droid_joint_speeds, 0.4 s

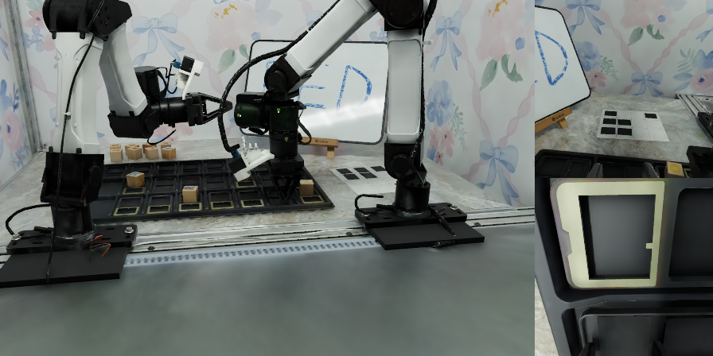R joints 58 94 51 -47 1 -31, 137 -85 23, 0 -1 -100, 100 -1 0, 36. L joints -21 105 35 77 65 -10, 288 22 190, 4 -100 6, -100 -4 8, 27. Camera -756 90 373, 93 -15 -32, -16 -99 0

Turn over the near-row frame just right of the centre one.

[0.01, -0.06, 0.14, -0.20, 0.00, 0.01, 0.61, 0.00, 0.00, 0.00, 0.00, 0.00, 0.00, 0.71]
